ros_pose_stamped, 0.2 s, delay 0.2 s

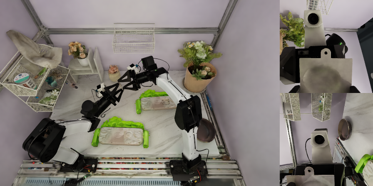R 373 63 285, -16 95 -28, 9 -27 -96, 69. L 337 79 293, 66 -68 31, -15 29 95, 53. Camera -139 -46 894, 59 2 -81, 2 -100 -1
right_pose: {position: {x: 0.3728, y: 0.0628, z: 0.2848}, orientation: {x: -0.795, y: -0.084, z: 0.037, w: 0.600}}
right_gripper: {position: 0.0687}
left_pose: {position: {x: 0.3373, y: 0.0785, z: 0.2929}, orientation: {x: 0.531, y: 0.247, z: 0.270, w: 0.764}}
left_gripper: {position: 0.0533}

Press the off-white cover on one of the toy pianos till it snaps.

right_pose: {position: {x: 0.3622, y: 0.0717, z: 0.2827}, orientation: {x: -0.792, y: -0.093, z: 0.049, w: 0.601}}
right_gripper: {position: 0.0603}
left_pose: {position: {x: 0.3371, y: 0.0737, z: 0.2814}, orientation: {x: 0.546, y: 0.253, z: 0.256, w: 0.756}}
left_gripper: {position: 0.0378}
